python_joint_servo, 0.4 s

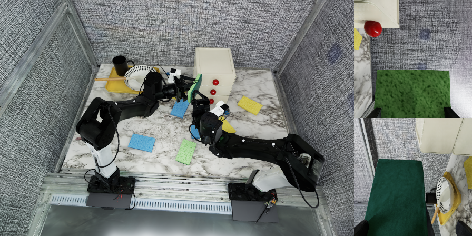R joints 56 79 35 40 42 90, 310 -46 246, 97 24 -5, -3 -6 -100, 91. L joints -29 103 60 44 44 -91, 372 -42 262, 28 -96 0, 0 1 100, 56. Camera -200 6 900, 54 3 -84, 5 -100 0
right.servo_j([0.980, 1.378, 0.618, 0.690, 0.735, 1.570])
right.gripper.move(0.091)
left.servo_j([-0.514, 1.799, 1.047, 0.768, 0.760, -1.586])
left.gripper.move(0.056)

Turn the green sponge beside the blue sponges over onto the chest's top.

right.servo_j([0.956, 1.411, 0.676, 0.716, 0.707, 1.573])
right.gripper.move(0.093)
left.servo_j([-0.511, 1.801, 1.052, 0.763, 0.774, -1.584])
left.gripper.move(0.016)
